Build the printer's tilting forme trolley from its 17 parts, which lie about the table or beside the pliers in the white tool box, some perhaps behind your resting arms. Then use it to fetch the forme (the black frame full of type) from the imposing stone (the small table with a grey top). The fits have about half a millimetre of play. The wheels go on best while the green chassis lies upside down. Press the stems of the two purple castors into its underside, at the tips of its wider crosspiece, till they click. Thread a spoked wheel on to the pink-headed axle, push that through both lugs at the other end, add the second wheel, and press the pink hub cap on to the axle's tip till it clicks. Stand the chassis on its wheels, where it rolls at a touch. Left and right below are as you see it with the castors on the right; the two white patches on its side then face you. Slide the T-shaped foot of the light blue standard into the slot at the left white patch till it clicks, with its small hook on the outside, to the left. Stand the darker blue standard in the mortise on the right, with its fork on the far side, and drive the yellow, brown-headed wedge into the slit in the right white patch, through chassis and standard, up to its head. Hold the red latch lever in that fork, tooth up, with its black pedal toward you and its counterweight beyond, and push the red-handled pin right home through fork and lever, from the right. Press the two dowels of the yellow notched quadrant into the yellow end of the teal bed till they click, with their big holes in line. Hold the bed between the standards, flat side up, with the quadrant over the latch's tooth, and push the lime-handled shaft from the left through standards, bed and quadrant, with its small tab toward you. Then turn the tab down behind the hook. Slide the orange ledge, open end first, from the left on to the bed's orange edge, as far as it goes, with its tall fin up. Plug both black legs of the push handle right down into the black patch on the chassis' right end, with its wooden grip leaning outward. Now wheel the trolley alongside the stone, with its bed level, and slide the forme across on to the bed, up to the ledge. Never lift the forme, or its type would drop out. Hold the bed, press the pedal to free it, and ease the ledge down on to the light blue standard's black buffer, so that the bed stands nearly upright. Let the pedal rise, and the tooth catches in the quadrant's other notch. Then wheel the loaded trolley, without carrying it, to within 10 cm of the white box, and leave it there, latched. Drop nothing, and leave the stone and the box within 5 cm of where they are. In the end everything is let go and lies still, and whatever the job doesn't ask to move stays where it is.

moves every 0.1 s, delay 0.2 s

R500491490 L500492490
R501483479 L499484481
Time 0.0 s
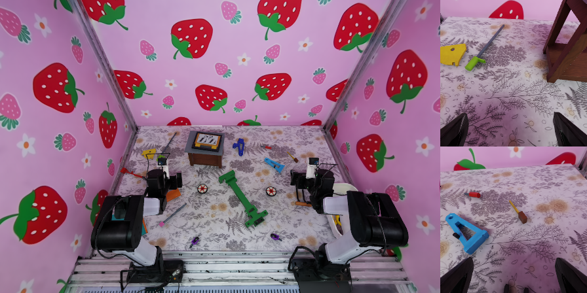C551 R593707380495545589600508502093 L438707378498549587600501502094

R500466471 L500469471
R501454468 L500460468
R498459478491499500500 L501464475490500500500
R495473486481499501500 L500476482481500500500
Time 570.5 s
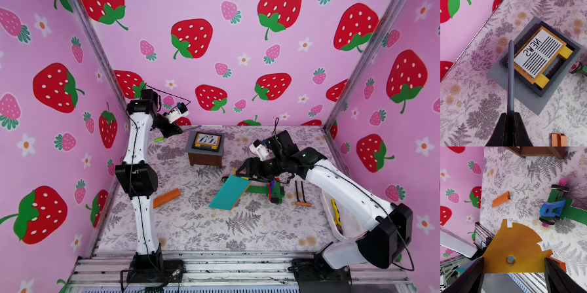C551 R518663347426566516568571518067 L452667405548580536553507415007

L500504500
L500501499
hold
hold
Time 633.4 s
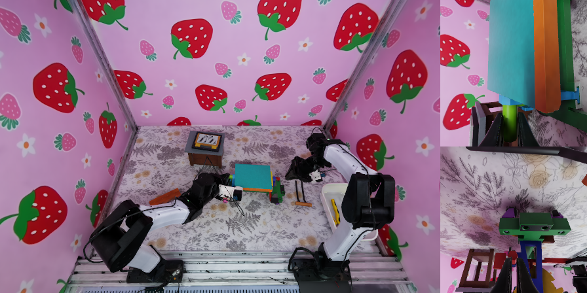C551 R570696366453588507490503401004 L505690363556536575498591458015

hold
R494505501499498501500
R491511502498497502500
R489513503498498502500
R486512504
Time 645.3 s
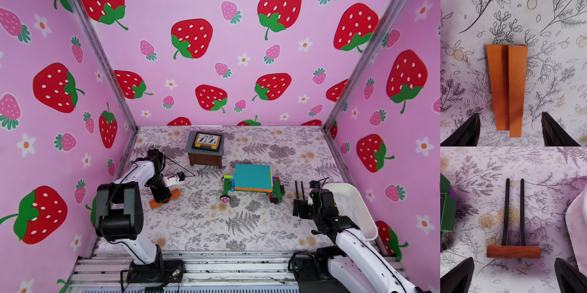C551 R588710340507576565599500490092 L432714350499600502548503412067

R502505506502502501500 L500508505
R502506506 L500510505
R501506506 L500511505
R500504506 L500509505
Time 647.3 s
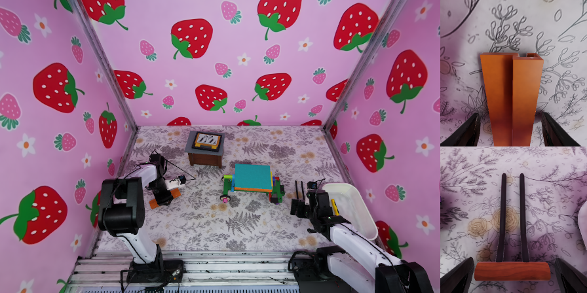C551 R589717344508576565599501487092 L432722351498600504548504413067

R500500500500501499460 L500500500501500500460
R500500500500500500460 L500500499500500500460
R501500500500501500460 L500499499500500500460
R501500500500501500460 L500499500500500500460
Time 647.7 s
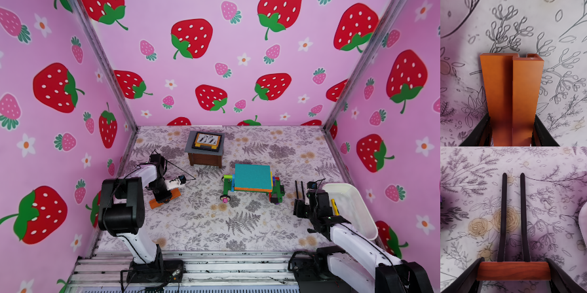C551 R589717344507576565599501488067 L432722351498600504548505413041

R500500500500500500460 L500499499500500500460
hold
R500487500499501500490 L500492499
R499473500499501501490 L500484500
R496469501496503507490 L503478501502501502490
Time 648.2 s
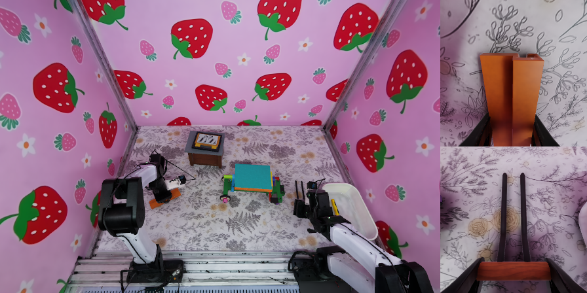C551 R589717344507576565599501488067 L432722351498600504548505413041

R493470504493506512490 L505472503504503503490
R490480501490507516490 L506473508508506505490
R489488498487508518490 L506478511509508507490
R489490496487508518490 L506484511510508508490
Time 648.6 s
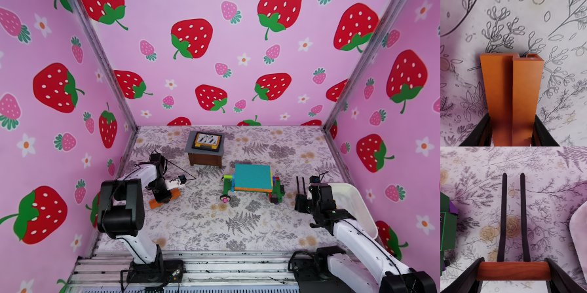C551 R588709345505578563599505485067 L433719350498600504548505412041

R488488497488508518490 L505488512510509509490
R487486498490508517490 L504489512511509509490
R487485498490509517490 L504489513512509509490
R488485498490509517490 L504489514513509509490
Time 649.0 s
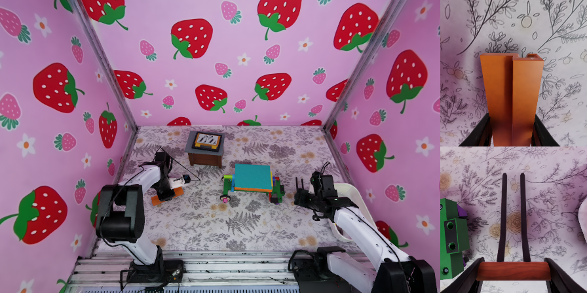C551 R586706346498585553595518475067 L436716352494599511541512409041

R489486499490509516490 L505488514514509509490
R490486498490509515490 L506486515514510509490
R489486498490508515490 L506485516515510509490
R489485498490508515490 L507484517515509509490
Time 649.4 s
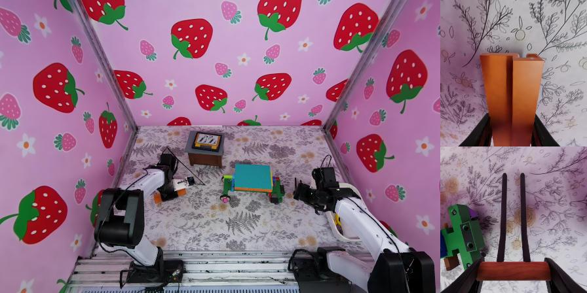C551 R583702346490589545590528465067 L439716353489598519532522408041

R489485498490508515490 L508484517516509509490
R489485497490509514490 L509483517517509509490
R490485497490509514490 L509482516517509509490
R490484497490509514490 L510480517518509509490
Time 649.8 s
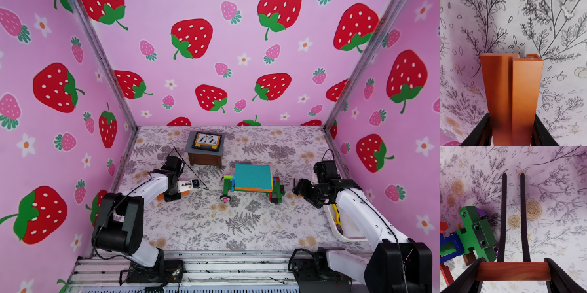C551 R581699347482591538581535454067 L443715355486594530520533408041

R490483497489509515490 L510479518519508509490
R489482497489509515490 L511478518519508508490
R489482497488509515490 L512477517520508508490
R489482496487510515490 L513475517521507507490
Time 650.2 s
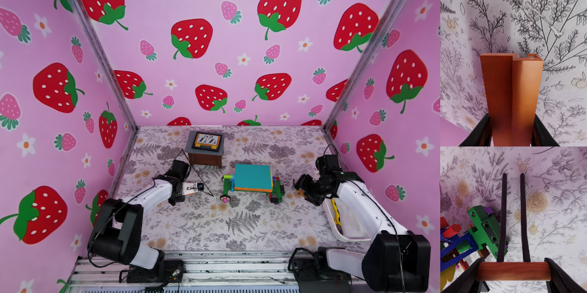C551 R579696348476591533574539445068 L447713356484590541510543410041

R489481496486511516490 L514474516521507507490
R488480495486511516490 L514472516521507506490
R488479495486512516490 L514471516522506506490
R488479495486512516490 L514470514523506505490
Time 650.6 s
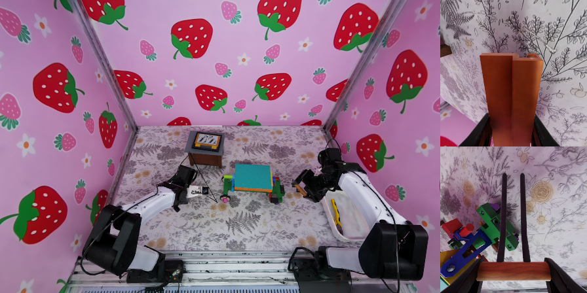C551 R578692349468591526563541434068 L452711357483583553498554416041

R489479495485512516490 L515469513523505504490
R489480495485511516490 L515467512523505503490
R489480495485510516490 L516465512524505503490
R489481494486510515490 L516464509524504502490
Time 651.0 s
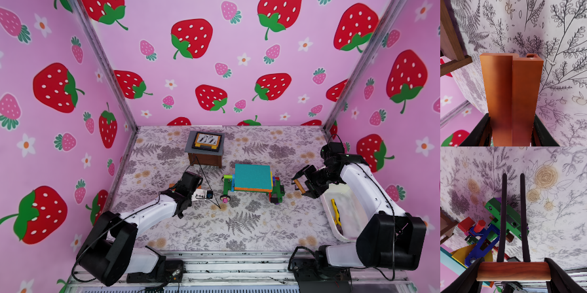C551 R576687351459589521549541423068 L457708357485574565489564424041

R489481494486510514490 L516464507524504501490
R490482494487509513490 L516463506524503500490
R491483495487509513490 L515462506525502499490
R491484496487509513490 L515461504525502498490
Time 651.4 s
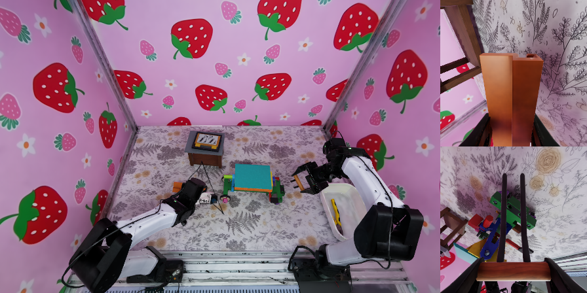C551 R575683352452586516537537415068 L462703356489564577481574436041

R491484496487509513490 L515460503525501497490
R491484496488508513490 L515459502525501495490
R492483496488508512490 L516459501525501494490
R492484496488508512490 L515459501525500492490
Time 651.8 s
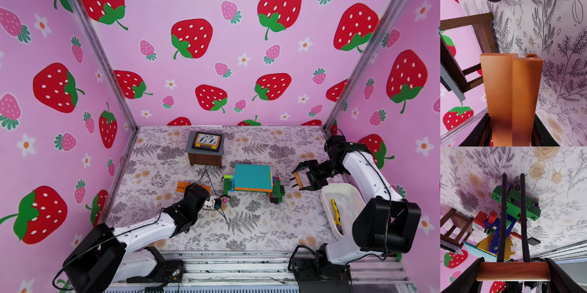C551 R574681353446583513527532409068 L468699353495551586476583449041

R492484496487508512490 L515458500525500491490
R492485496487509513490 L515457499525499489490
R492485497487509513490 L514456497525499488490
R492486497487509513490 L514456497524498486490
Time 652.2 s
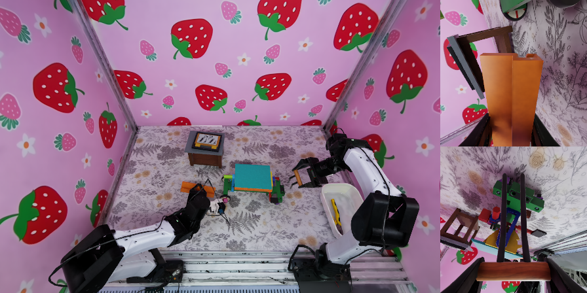C551 R574678355441580511518527405068 L473695351502537593475590464041

R492486498487508513490 L514458498523498486490
R493486498487508513490 L516461501522497485490
R493487498487508512490 L516463503521497484490
R493487496489507510490 L511465504518497484490
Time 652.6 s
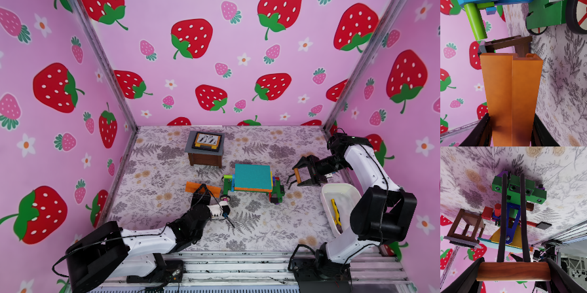C551 R573677356435576509509519402068 L479690349508522597479596480041

R493487496489507510490 L509465503517497483490
R494487497489506511490 L508466503516497483490
R494488498490506511490 L508471502515497485490
R494489497490506510490 L506475501513497486490
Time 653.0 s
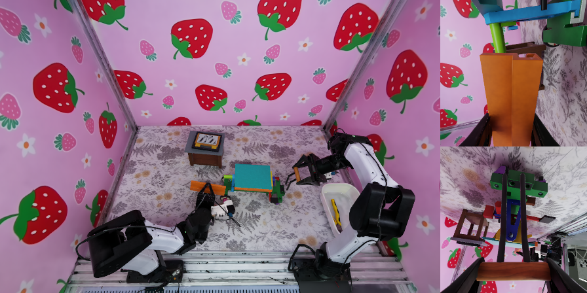C551 R573676357432573508502513401068 L484688350510511599484598491041

R494488496491505509490 L504476500511497487490
R494487496491505509490 L503479500510497487490
R495488497490505509490 L503482500509497488490
R495488496491504509490 L502484500508497490490
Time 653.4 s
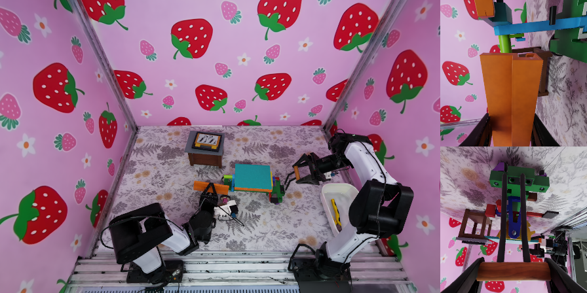C551 R573676358429570508497509400068 L487688350511504599488599497041

R495489495492503508490 L501481500507497490490
R494489494493503507490 L499478500507497490490
R494489494494502506490 L499479501506497490490
R494489494494502506490 L499481501505497492490
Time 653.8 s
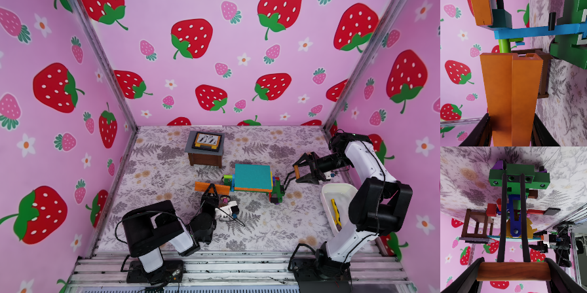C551 R573676359427568508494505400068 L488688350511501599491600500041

R495491494495501505490 L499483501504497493490
R497494495496501503490 L500484501504498493490
R498497496497501502490 L500486500503498494490
R499499498 L500489500503499495490
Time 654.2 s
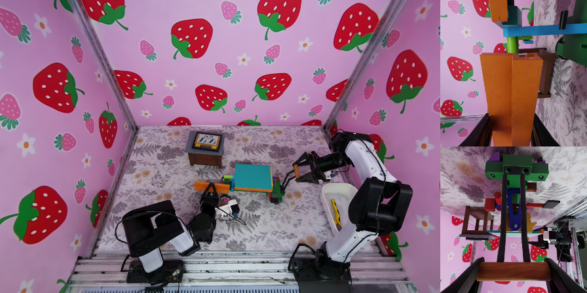C551 R572674358425565507493503400068 L488687350509499600493600502041

L500493500502500497490
L500498500
hold
hold
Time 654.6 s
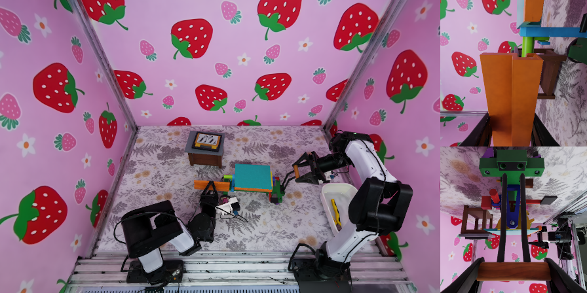C551 R571673358424564506492500400068 L488683350508495600499600505041

L500502500
L500503500
L500503500
L500503500
L500503500
L500502500
L500502500
L500502500
L500502500
L500502500
L500502500
L500502500
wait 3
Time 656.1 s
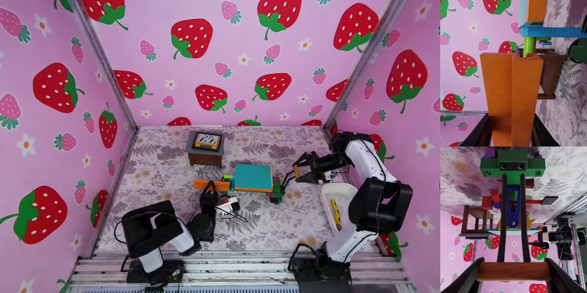C551 R572673358424564506492501400068 L488683350508495600499600505041

R501503499
R501506499
R501508499
R501508499
R501507500
R500507501
R500507500
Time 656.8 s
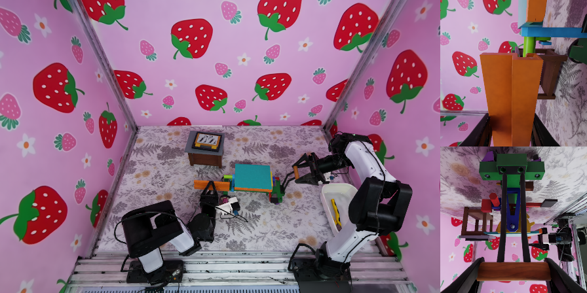C551 R572675358424564506492500400068 L488683350508495600499600505041

R500508500
R499509500
R499509501
R499506501
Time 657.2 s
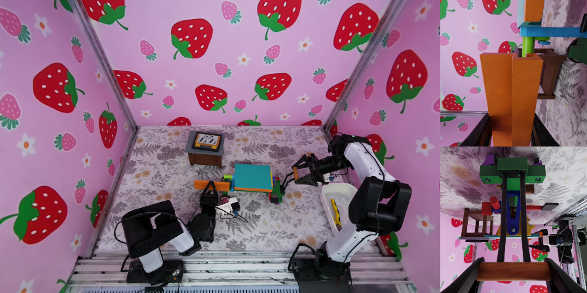C551 R572677358424564506492500400068 L488683350508495600498600505041

R499504500
R500503500
R500503500
R500503500
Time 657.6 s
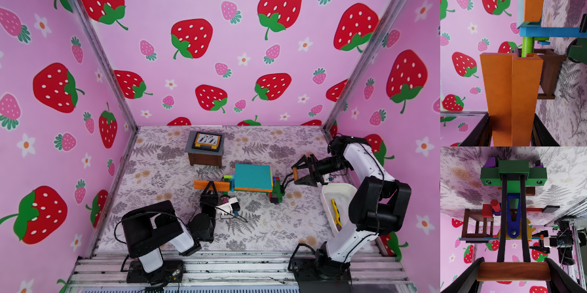C551 R572678358424564507492501400068 L488683350508495600498600505041

R499503500
R500503500
R500502500
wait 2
R500504500
R499507500500499500490
R499509500500498499490
R499510501
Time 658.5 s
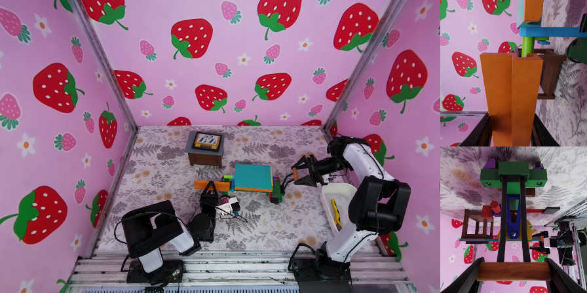C551 R572679358424564507492501400068 L488683350508495600498600505041

R501509499499498498490
R502509498499497497490
R503509497499497495490
R504511496498497494490
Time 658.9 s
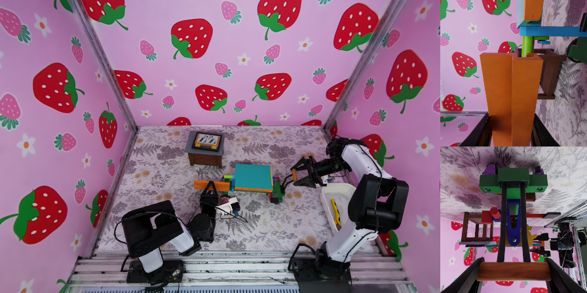C551 R572681358424564506492499400068 L488683350508495600498600505041

R504510496498497494490
R504510496498497495490
R502507497499498496490
R500504498500498498490
R499502499500498499490
R499500499501498500490
R499501499
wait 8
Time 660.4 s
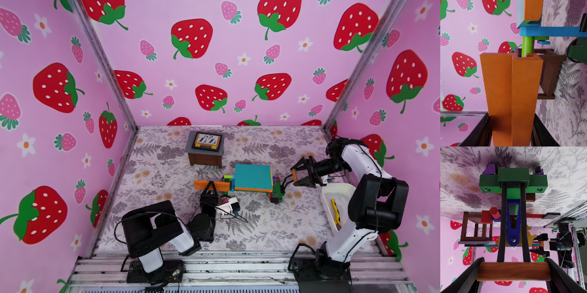C551 R572681358424564506493500400068 L488683350508495600498600505041

hold
hold
hold
hold
